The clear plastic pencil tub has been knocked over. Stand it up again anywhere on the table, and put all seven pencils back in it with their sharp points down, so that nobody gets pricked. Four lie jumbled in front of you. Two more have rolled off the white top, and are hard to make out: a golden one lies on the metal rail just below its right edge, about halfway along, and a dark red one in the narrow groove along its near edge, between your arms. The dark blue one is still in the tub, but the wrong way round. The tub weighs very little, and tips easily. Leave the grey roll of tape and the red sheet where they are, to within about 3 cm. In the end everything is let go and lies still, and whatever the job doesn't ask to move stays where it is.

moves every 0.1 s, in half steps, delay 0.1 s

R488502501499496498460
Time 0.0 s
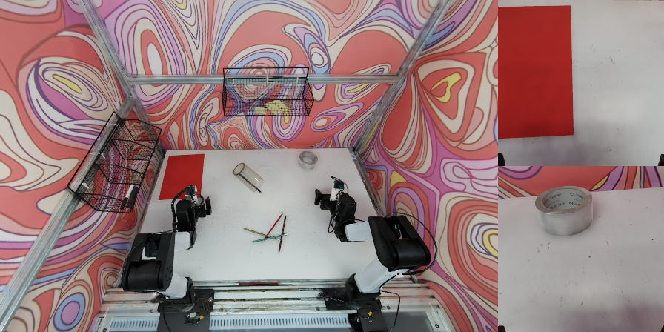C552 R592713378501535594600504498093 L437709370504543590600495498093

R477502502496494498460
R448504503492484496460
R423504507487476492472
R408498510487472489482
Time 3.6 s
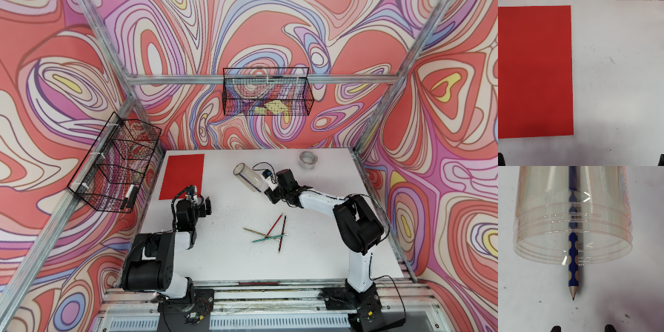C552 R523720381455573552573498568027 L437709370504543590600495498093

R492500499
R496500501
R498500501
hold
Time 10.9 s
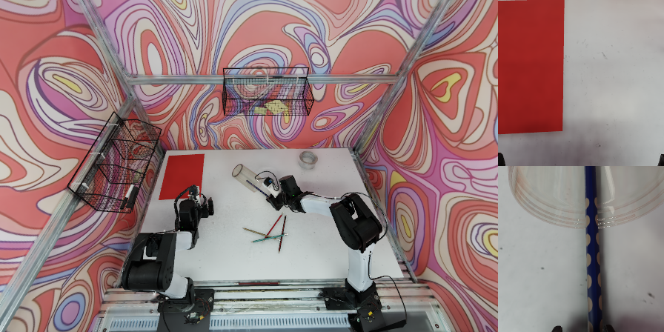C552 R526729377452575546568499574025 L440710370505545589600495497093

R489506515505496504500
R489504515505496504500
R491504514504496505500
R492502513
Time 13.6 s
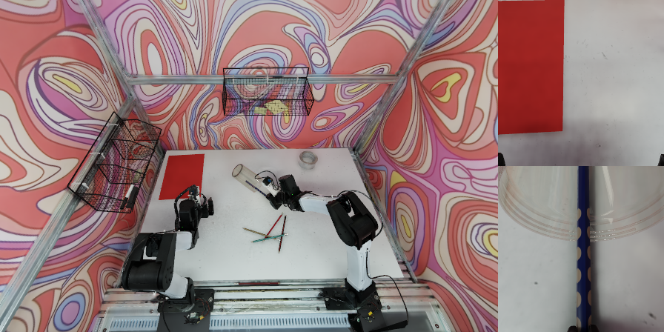C552 R525730379449573546566499575008 L440710370505545589600495497093

R512466489
R527452476 L510498503499496498500
R540436463 L519496506496494495500
R556434452 L537490513495488489500
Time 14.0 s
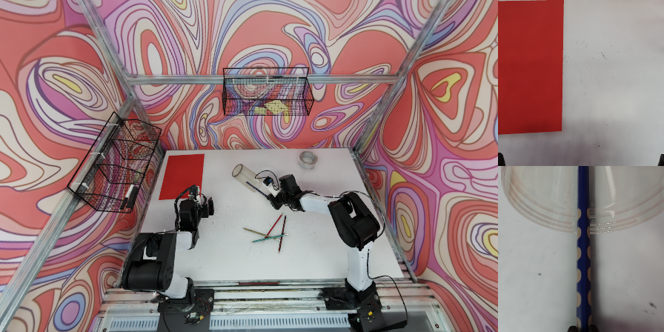C552 R528728376451575544566500575008 L442710370505545589600495497093

R563438447507500502493 L543484521493480483500
R553452451507498502493 L536480523493476483500
R554466448505498504493 L538480525490470480500
R556470447506498505493 L540486521486466478500
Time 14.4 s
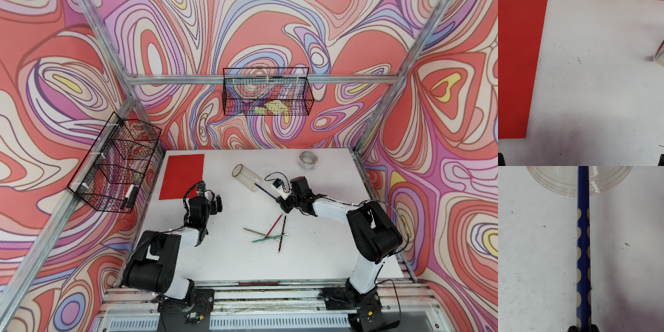C552 R538722369452575546568499573008 L451707373504547588599489501093

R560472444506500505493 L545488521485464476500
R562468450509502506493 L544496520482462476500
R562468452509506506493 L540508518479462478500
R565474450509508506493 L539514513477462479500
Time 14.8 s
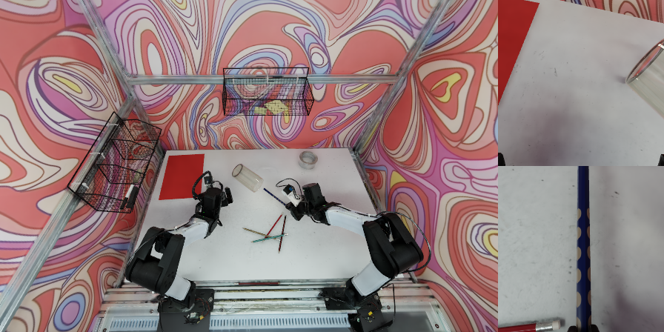C552 R549721360454575547571499571008 L461702377500549587597477513093

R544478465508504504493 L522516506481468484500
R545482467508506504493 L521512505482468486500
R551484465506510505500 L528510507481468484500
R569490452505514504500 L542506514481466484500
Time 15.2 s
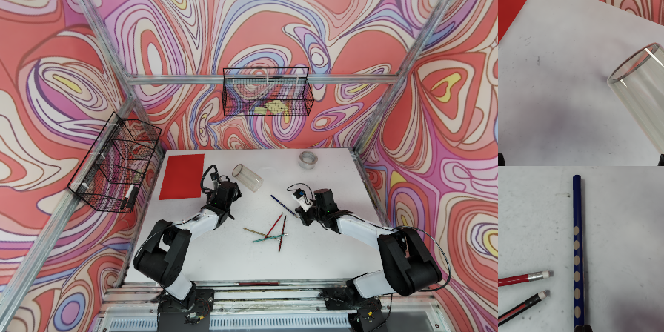C552 R559721354457575550575499566000 L468702380495555583592470526093

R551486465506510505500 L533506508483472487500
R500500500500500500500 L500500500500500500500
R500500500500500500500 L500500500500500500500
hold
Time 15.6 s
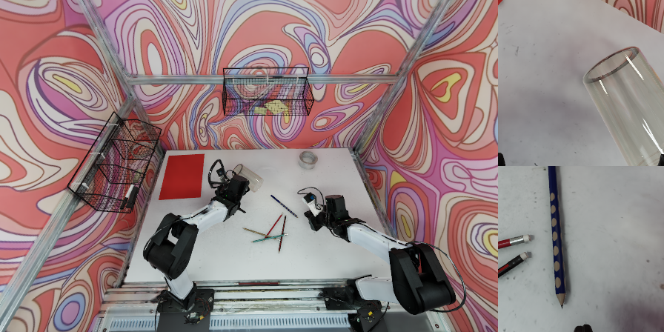C552 R565722351460576551579500562000 L474703381494558581590467530093

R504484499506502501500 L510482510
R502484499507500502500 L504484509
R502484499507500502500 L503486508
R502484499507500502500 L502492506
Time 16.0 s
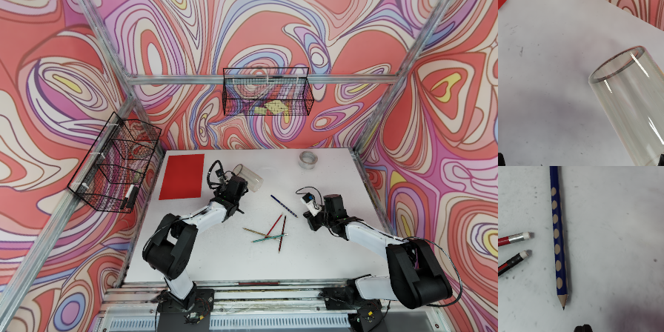C552 R565722350460576551579500562000 L474700382495556583589466529093

R502486499507500502500
R500488497 L498506497
R500496497 L498508497
L498506497
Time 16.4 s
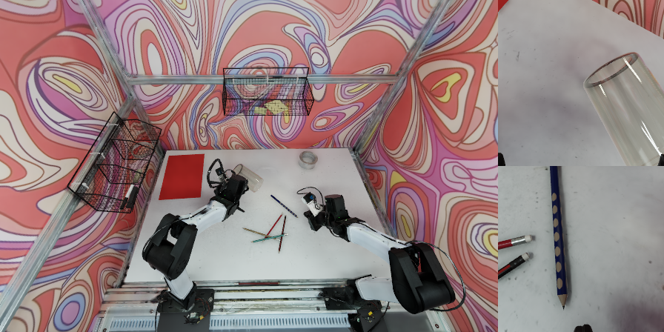C552 R565720350460575553579499562000 L475700382495556582589465530093

L499504498
R497498502
R497496502
R497498502
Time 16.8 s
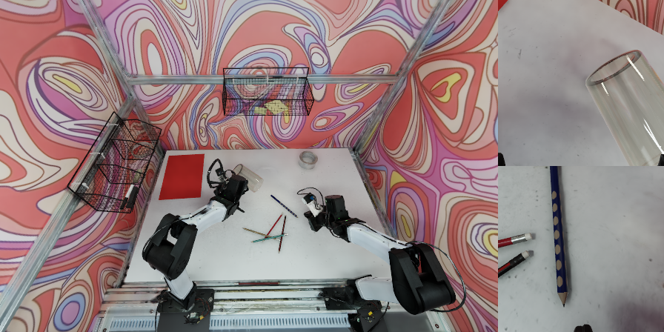C552 R565720350460574553579499562000 L474700382494557582589465530093

hold
hold
hold
hold
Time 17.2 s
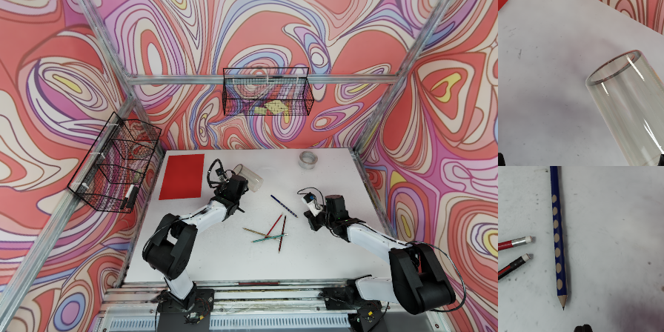C552 R565720351459574553579499562000 L474700382494557582589466530093

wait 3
R511502505498502497526 L504498502
R521500512496504495526 L505498504499498498500
R546500526492510493517 L511498505496494495500
R568500539490516490500 L516498505495492494500
R556500536490512490500 L513500501494492495500
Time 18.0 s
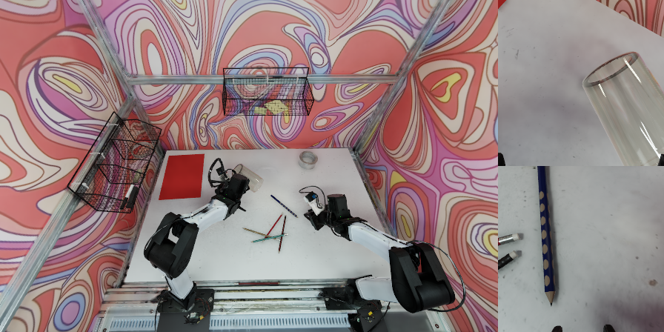C552 R571720354463575554582499557025 L476699383494557582588464532093

R558502532489510488500 L512504499494492495500
R564504530486512488500 L509506499492490496500
R577504538485516486500 L512506499491488494500
R585504542484518485500 L514506499491488494500
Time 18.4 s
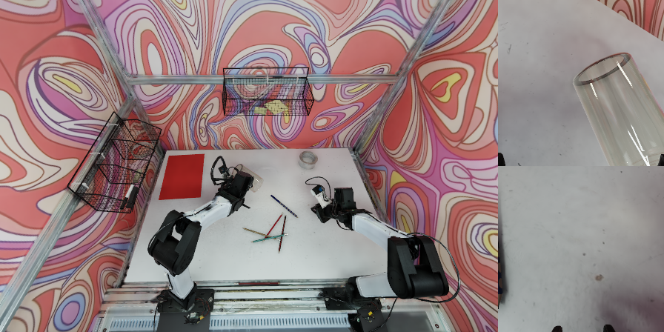C552 R580719360470579554586498551025 L479699384492559581585462536093

R584506540483516483500 L514506499491488494500
R586508536481516484500 L512508499491488494500
R586508534481516484500 L510508497491488494500
R588510532480518483500 L510508497489486495500
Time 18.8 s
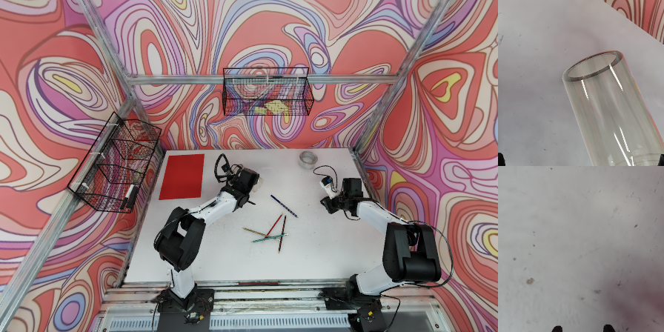C552 R593718367479583552590495543025 L483698385491561579582460541093

R585510532480518483500 L512508496489486495500
R588510532478518484500 L513508498489486495500
R590510531478518484500 L511510495489488495500
R588510530478518484500 L509510496489488495500
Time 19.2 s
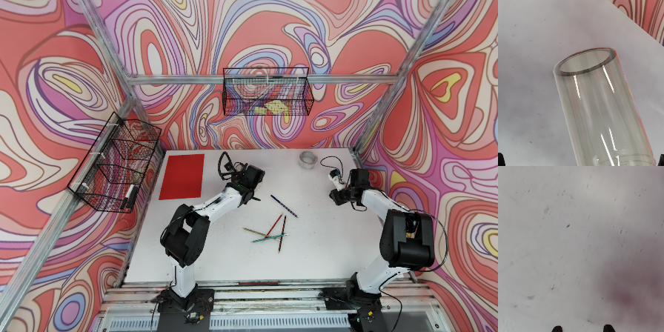C552 R605717375489587549593492535025 L487698386489564576578458546093

R589512527478518484500 L508510494489488495500
R588514525478520484500 L509510496489486495500
R588514525477520485500 L509510496489486495500
R588516525477520485500 L509512496488486497500
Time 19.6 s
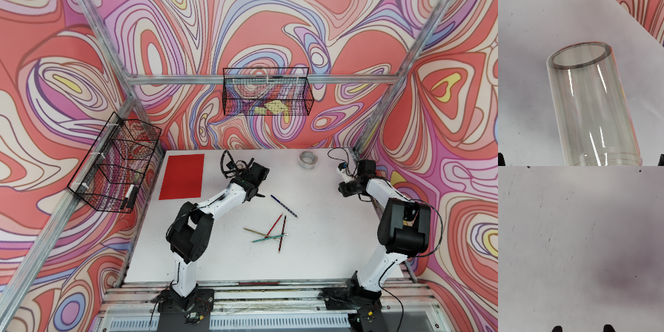C552 R618717382499590544596488526025 L490698388488566574573456552093

R589516524477520485500 L508512494488488497500
R587518521477520485500 L508514494488488497500
R589520520475522486500 L510514493488488497500
R587524518475522486500 L510514493488488497500
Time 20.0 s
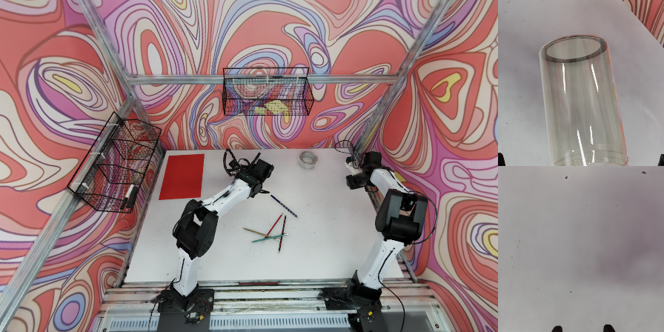C552 R631717390509591539597483519025 L493697389486569571568454557093

R582524514475520486500 L509514491488488497500
R562524500477518489500 L505516489489490498500
R551524495477516492500 L502514489490492500500
R544524493478514494500 L500516490488494501500
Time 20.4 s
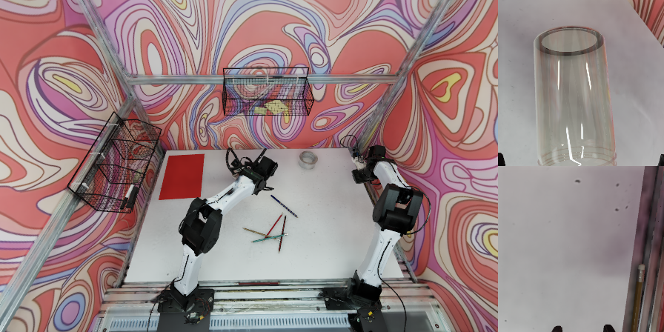C552 R641718395516593534597478513025 L496697389485571569564454561093

R543522498481514494500 L500514490491494501500
R540524491484514495500 L501514492491494501500
R535524487482512496500 L500514490491496501500
R529522486485510496500 L499514491491496501500
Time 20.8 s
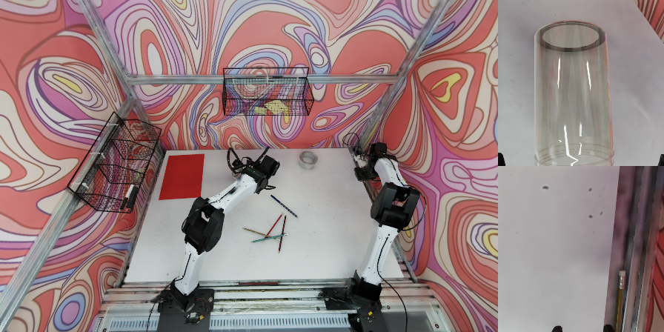C552 R646719397519593530597477510025 L497698389484572568562454563093

R527520490486510495500 L496514491491496501500
R525522487485510496500 L496512491491498501500
R526522488485510496500 L497512492492498503500
R527522490486510495500 L499514491492498503500
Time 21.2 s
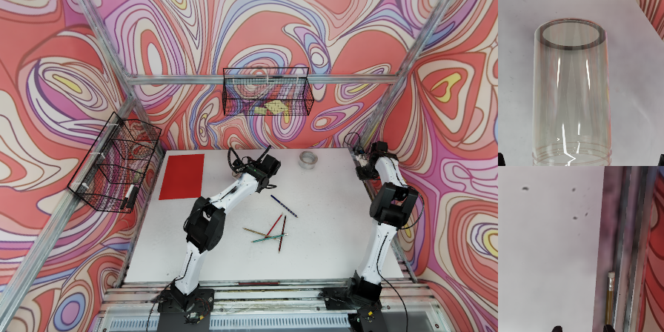C552 R648719399521593529597476508025 L498697389484573567561454565093

R523522484486510498500 L499514491494498502500
R516520481486508498500 L496514491492500503500
R513518481489506498500 L496514491492500503500
R511518482489506498500 L494514492492500503500
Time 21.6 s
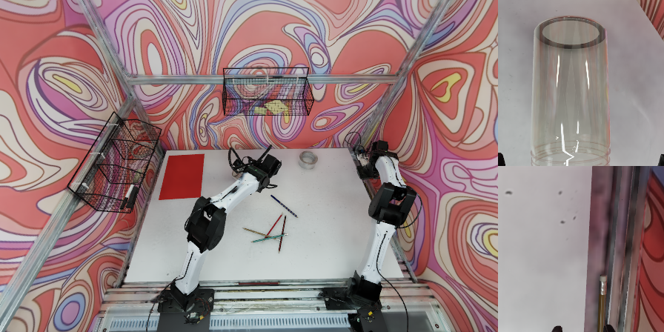C552 R649719399522594527597475507025 L498698389483573566560454565093

R510518483489506498500 L494512492494500502500
R510518483489506498500 L495512494
R509516486492506499500 L496510495
R507512490494504499500 L496508495
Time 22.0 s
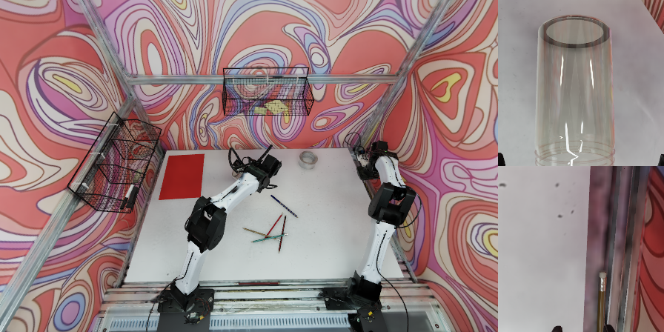C552 R650721398523594523597475506025 L498698389483574565561456566093

R505504494 L499508496
L499506496
L500506497
L499506498
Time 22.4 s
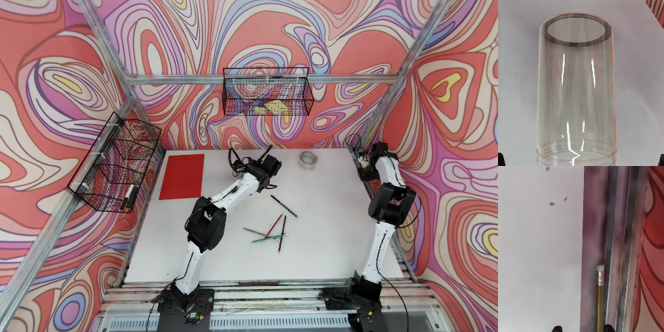C552 R651721396524595522597475506025 L498698388483574565561456566093

L499504498
L499504498
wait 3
L498506504
L496512508
L493526518
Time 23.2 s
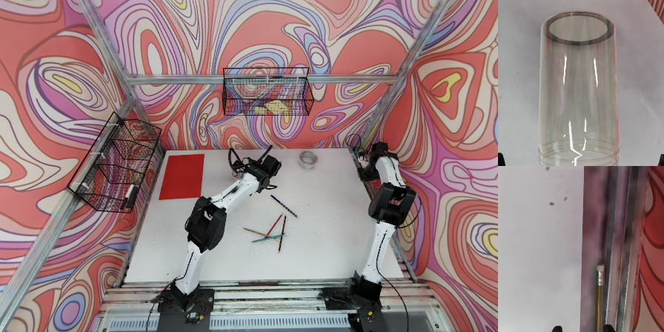C552 R651721396524595522597475506025 L498700388483575564561457567093

L494536526
L494546536
L496550542504498499500
L504546539
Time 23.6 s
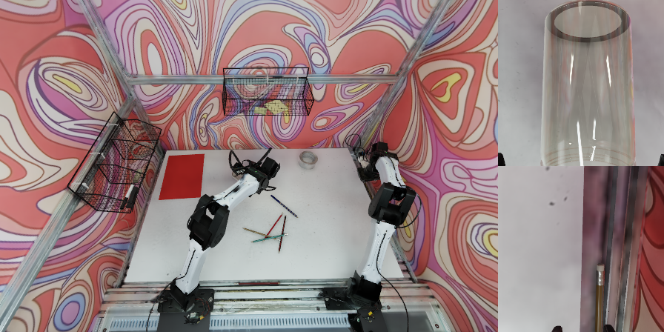C552 R651721396524595522597475506025 L496708390481576563560458568093

L510540535
L515526531506502498500
L512524526
L506520518
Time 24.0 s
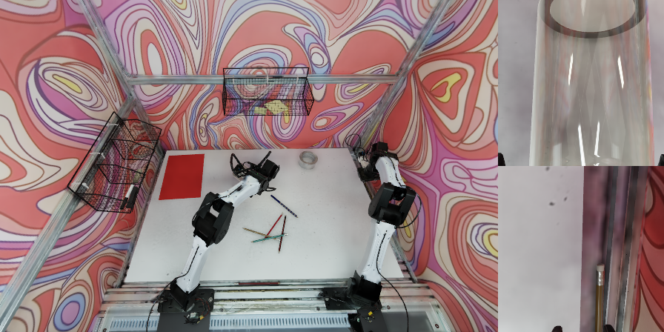C552 R651721396524595522597475505025 L499714394482574565559456567093

L505520514
L504518512
L505514514
L505500514
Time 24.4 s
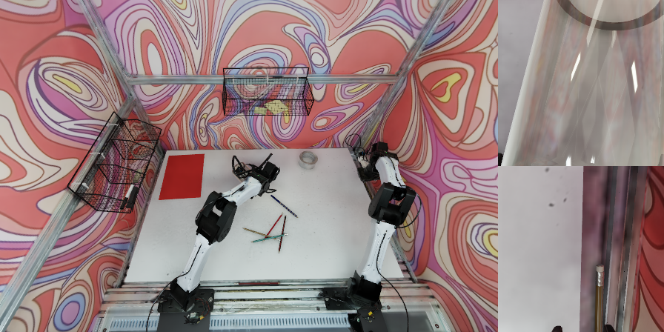C552 R651721397524595522597475505025 L499719394481576563560458568093

L507494517
L510494520506502498500
L510496520506502498500
L511496522506502498500
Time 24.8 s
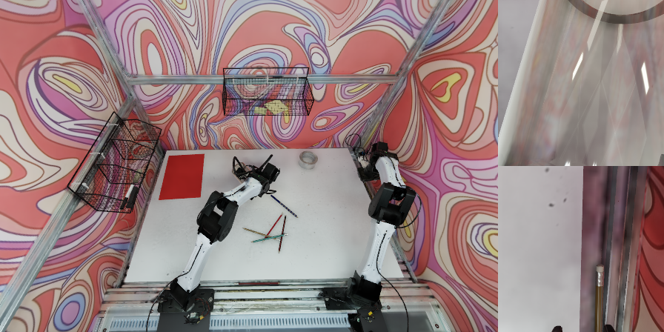C552 R651721397524595522597475505025 L499722394480576562560460569093

L511492522508502497500
L511486522508502497500
L509486519508502497500
L509486519508502497500
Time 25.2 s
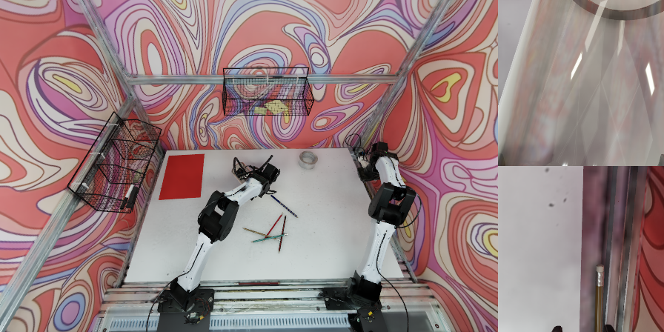C552 R651721397524595522597475505025 L499722395480576562560459569093

L509486519508502497500
L509488519506502498500
L506488515
L504488512
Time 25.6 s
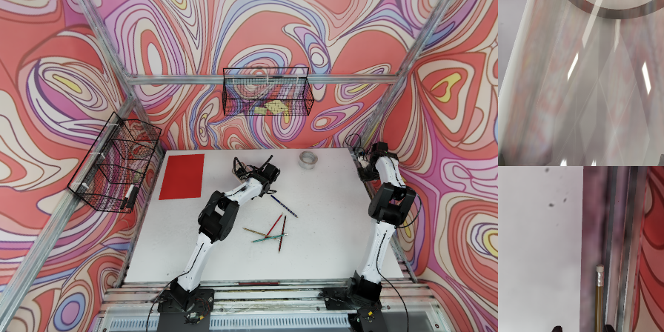C552 R651721397524595522597475505025 L500722396481575563560458568093

L502490506
L501492504
L500494503
L498496501
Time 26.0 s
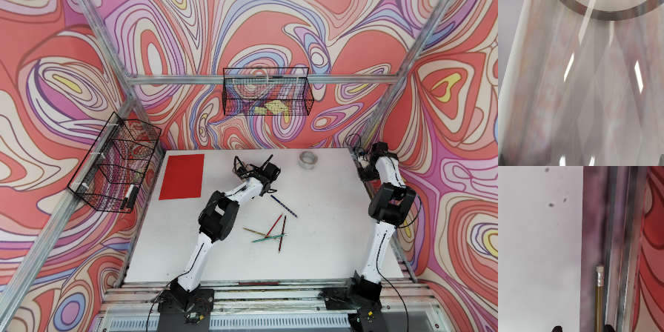C552 R651721397524595522597475505025 L501721397482574564561457567093

hold
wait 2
L496500501500502500500
L497500502500504500500
L496500505500510500500
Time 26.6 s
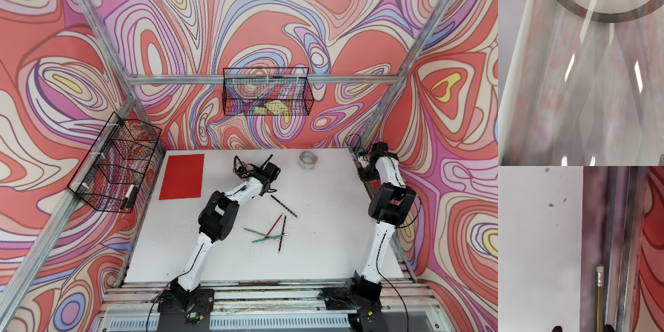C552 R651721397524595522597475505025 L500721398482574565561457566093

L496500505499516498500
L498502504499520498500
L499494506499522498500
L500492503500520497500
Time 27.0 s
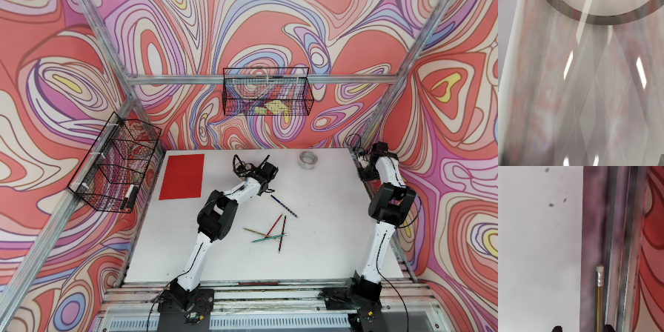C552 R651721397524595522597475505025 L500722400486574566566457562093

L498492501499516496500
L499492496499512496500
L501492494498508497500
L500492493498506497500
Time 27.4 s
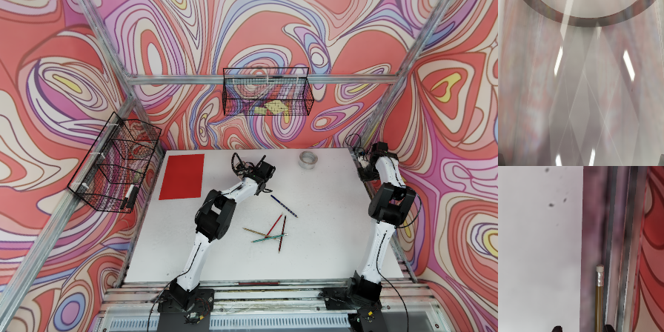C552 R651721397524595522597475505025 L499722401490574567569457558093

L500492493
L500492493
L500492493
L500492493
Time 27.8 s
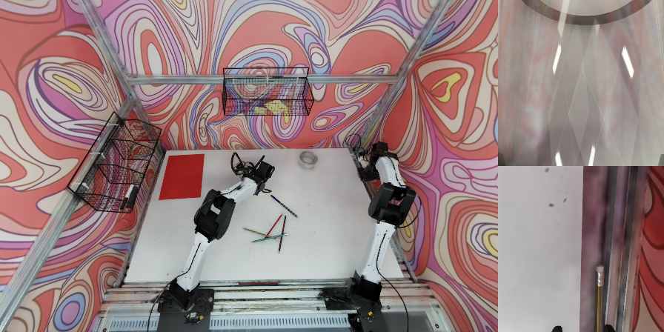C552 R651721397524595522597475505025 L499722401492575566570457557093

L501492494
L500492497
L500494500
L500492500
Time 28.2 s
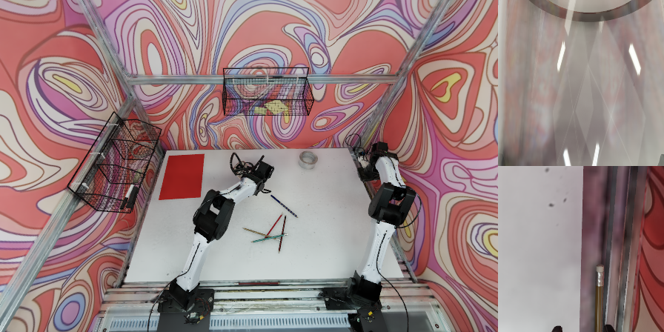C552 R651721397524595522597475505025 L499722400493575565570457557093

L500494500
L500494500
L500496500
hold
hold
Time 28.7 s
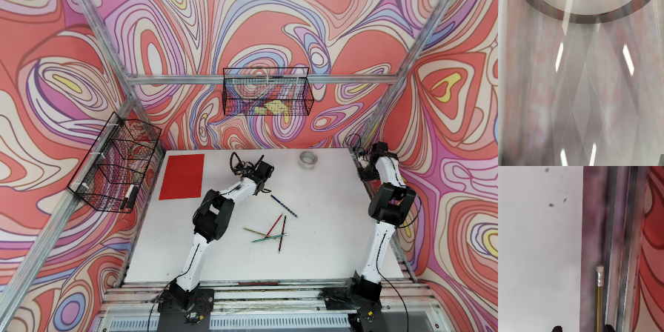C552 R651721397524595522597475505025 L499721400493575566570456557093

hold
R500500500500500500495 L500500500501498502495
R500500500500500500495 L500500500501498502495
R500500500500500500492 L500500500501498502492
R500500500500500500492 L498500501501498502492
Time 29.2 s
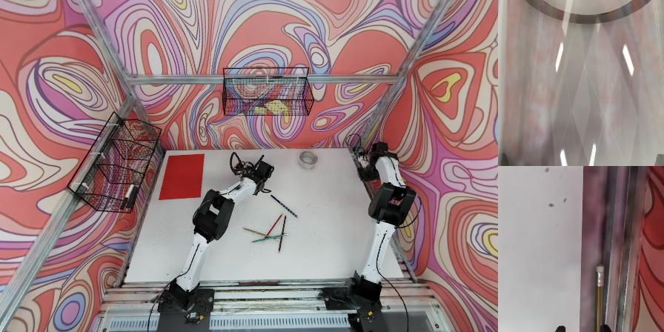C552 R651721397524595522597475505019 L499721400493575566570457557086

R500500500500500500494 L498500501501498502492
L498500501500498500495
L498500501500498500495
L500500503500498500506
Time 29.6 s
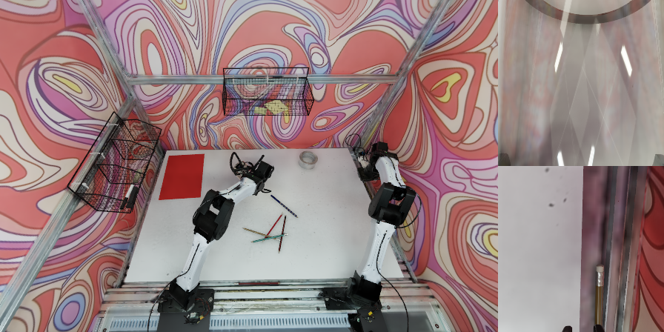C552 R651721397524595522597475505013 L499721400492575566570457557086

hold
R503504500 L501494502
R507506502 L501490502
R514514505 L502478499498500494500
